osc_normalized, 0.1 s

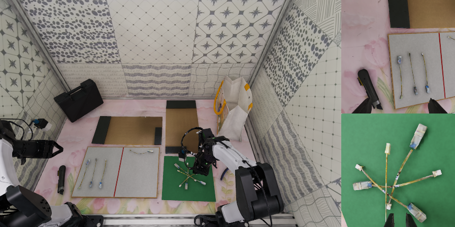R 215 -199 63, -5 32 -95, 94 -31 -15, 14. L 236 400 229, 42 -25 -87, -11 -97 22, 63. Camera -116 -79 896, 63 0 -77, 0 -100 0

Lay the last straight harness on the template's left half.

[-0.006, -0.001, -0.015, -0.006, 0.025, 0.002, 0.69, 0.000, 0.000, 0.000, 0.000, 0.000, 0.000, -0.31]
